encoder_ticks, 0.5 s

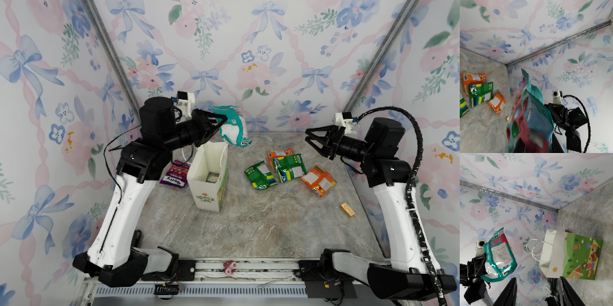R joints -2 69 86 -34 -54 57, 316 -183 435, 59 79 -18, 15 -32 -93, 43. L joints -22 77 109 -42 29 -61, 302 98 510, 61 -77 -17, -22 -37 91, 21. Camera -116 78 887, 62 -1 -78, 0 -100 1
2023,2834,3025,1659,1432,2698,43,1800,2925,3285,1568,2381,1350,21

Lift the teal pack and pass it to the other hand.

2217,2861,3036,1918,1412,3150,56,1816,2974,3243,1706,2578,1074,18
